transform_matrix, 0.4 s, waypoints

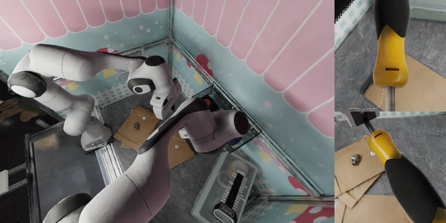R 487 -105 461, -10 50 -86, 99 4 -9, 65. L 447 26 452, 16 -24 -96, -85 -53 0, 6. Camera 232 -302 1087, 25 44 -86, 87 -49 0
right matrix: 0.014 0.995 -0.100 0.487 0.867 0.037 0.497 -0.105 0.498 -0.094 -0.862 0.461; gripper: 0.065
left matrix: 0.508 -0.847 0.158 0.447 -0.811 -0.532 -0.244 0.026 0.290 -0.005 -0.957 0.452; gripper: 0.006

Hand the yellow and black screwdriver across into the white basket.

right matrix: 0.260 0.966 0.002 0.446 0.791 -0.214 0.573 -0.118 0.553 -0.147 -0.820 0.437; gripper: 0.067
left matrix: 0.688 -0.699 0.193 0.421 -0.697 -0.711 -0.092 0.172 0.202 -0.071 -0.977 0.474; gripper: 0.000
